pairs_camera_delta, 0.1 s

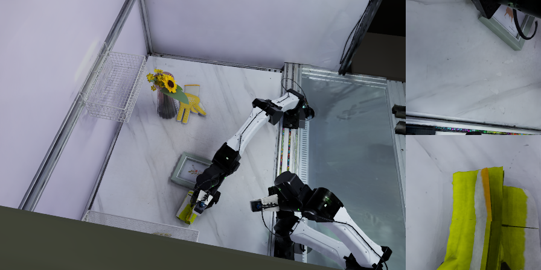R -21 277 1298, -45 78 43, -86 -50 2, 32. L 217 221 1137, -43 14 89, -13 -99 10, 0. Camera 1264, 0 -55 -84

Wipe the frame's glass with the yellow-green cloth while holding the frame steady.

R: position x=+6 y=+8 z=-1 rotation rx=-1.2 ry=+0.6 rz=-1.6 grip=-3 | L: position x=+2 y=+1 z=+2 rotation rx=-0.2 ry=+0.6 rz=+0.3
